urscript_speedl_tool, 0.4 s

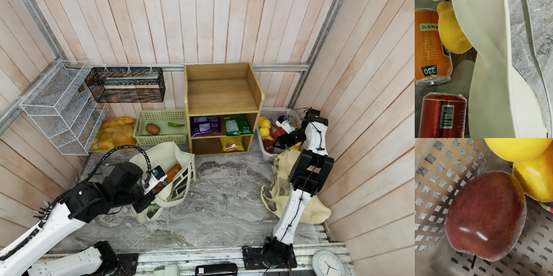R 374 761 616, -36 85 37, 83 12 54, 86. L -187 652 296, 39 81 45, 63 12 -77, 4. Camera 879, 0 77 64, 100 0 0

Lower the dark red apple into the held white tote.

speedl(in_tool([-0.003, 0.016, 0.111, 0.08, 0.00, -0.10]), a=5) # right
rq_move(18) # right
speedl(in_tool([0.001, 0.001, 0.001, 0.00, 0.00, 0.00]), a=5) # left
rq_move(255) # left
